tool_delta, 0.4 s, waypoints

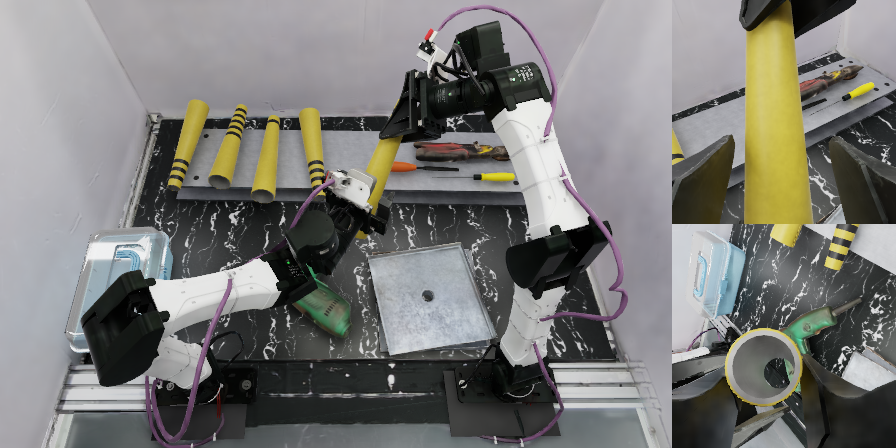R 99 595 551, -77 56 30, 64 68 37, 37. L 61 650 469, 51 -10 85, 86 3 -51, 71. Camera 940, -1 86 51, 100 1 0

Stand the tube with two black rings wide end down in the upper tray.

R485505493499502493463 L552496442502495501501
